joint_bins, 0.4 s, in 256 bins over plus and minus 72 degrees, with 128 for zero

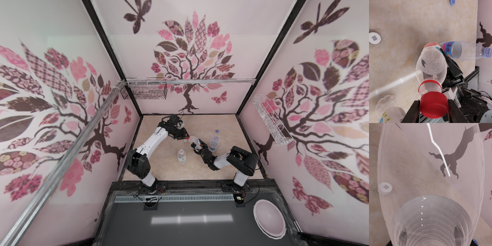R joints 53 101 26 59 34 -32, 315 -49 100, 93 28 -22, 36 -68 64, 59. L joints -27 94 86 -55 32 -31, 302 50 214, 11 -64 -76, -11 -77 63, 31. Camera -126 63 894, 64 0 -77, -1 -100 -1

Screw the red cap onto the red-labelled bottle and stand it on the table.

128 128 128 128 128 128 131 129 129 129 127 128 211 71
